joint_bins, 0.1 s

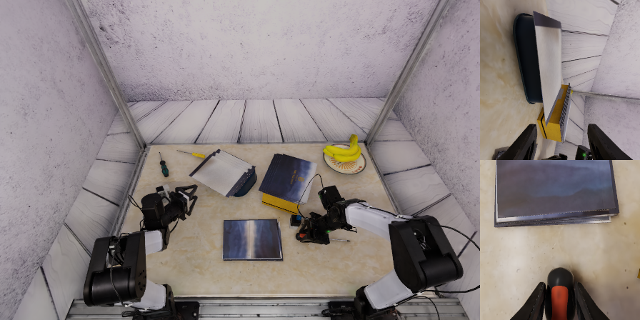R joints 14 90 44 -35 -30 -70, 246 -161 28, 2 51 -86, 100 -7 -1, 30. L joints 8 85 23 44 40 -79, 368 244 133, 81 -55 -23, 19 -13 97, 49. Camera -130 58 880, 66 1 -75, 0 -100 -2

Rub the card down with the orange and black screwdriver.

128 128 128 128 128 128 132 128 128 128 128 129 128 147
